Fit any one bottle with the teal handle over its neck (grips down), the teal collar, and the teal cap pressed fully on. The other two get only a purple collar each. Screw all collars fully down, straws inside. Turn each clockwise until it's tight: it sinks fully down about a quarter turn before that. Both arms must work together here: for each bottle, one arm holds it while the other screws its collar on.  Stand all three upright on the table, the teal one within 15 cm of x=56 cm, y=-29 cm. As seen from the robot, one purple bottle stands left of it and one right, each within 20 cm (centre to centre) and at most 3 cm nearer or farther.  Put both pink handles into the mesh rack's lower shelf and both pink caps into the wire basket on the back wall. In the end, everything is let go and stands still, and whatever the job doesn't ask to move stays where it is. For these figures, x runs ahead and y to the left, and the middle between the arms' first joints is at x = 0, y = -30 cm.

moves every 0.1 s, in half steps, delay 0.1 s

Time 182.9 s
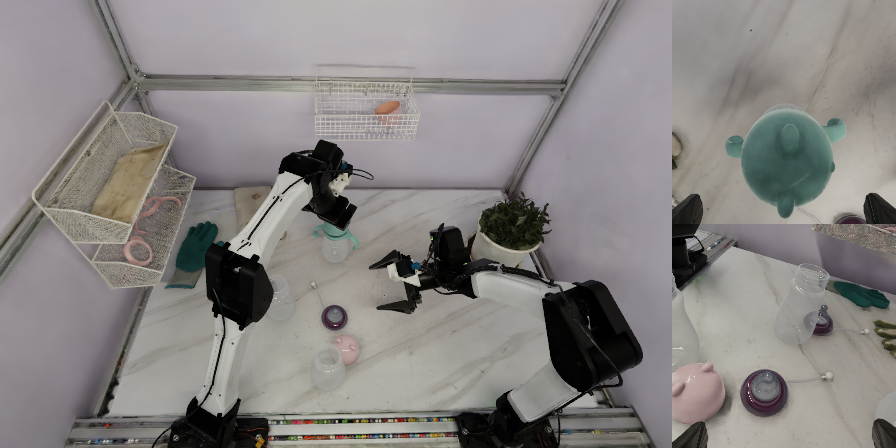C550 R528682355407536493485479597092 L503667402525591534584497446089

R489490443483524463477 L492456481519528490500
R486490445483526459477 L503464492525534486500
R490494453485524465488 L507474493523530488500
R482484453487526465500 L514470499529532486500
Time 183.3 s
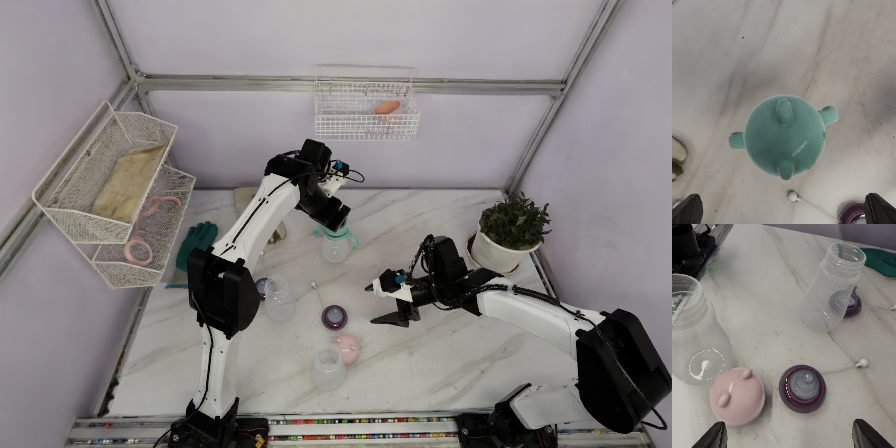C550 R524682343414551495487488599070 L501664399533588535578496437089

R477474458489530465500 L520466498535534483500
R475468468491526469500 L520466494533532483500
R473462464494528470500 L524462494537532481500
R473464462493532466500 L528460494540534479500
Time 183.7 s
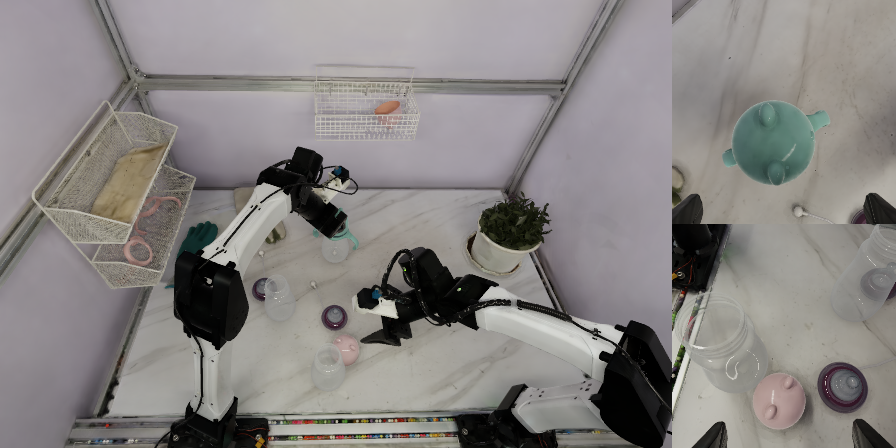C550 R519681333424565496492496600070 L502665398543582538569497428089

R475468466494530470500 L525466490537530481500
R473470458493530468500 L527464488539532481500
R477478460491534465500 L531462485540534479500
R481482465493532468500 L527464484537530481500
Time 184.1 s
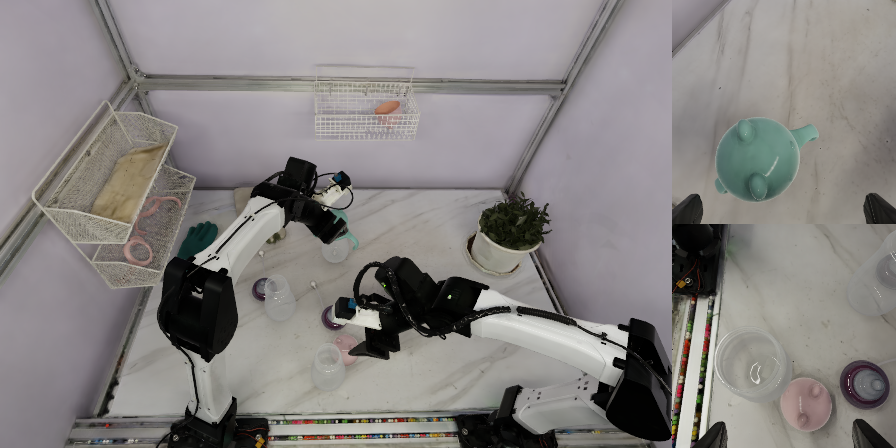C550 R513677324435576500500500600070 L505666397554573541559501419089

R485480463496530472500 L530464476540532479500
R491480465496532472500 L534464469546536476500
R494480480498526480500 L537468459548540476500
R500482494501520490500 L539464457552542474500
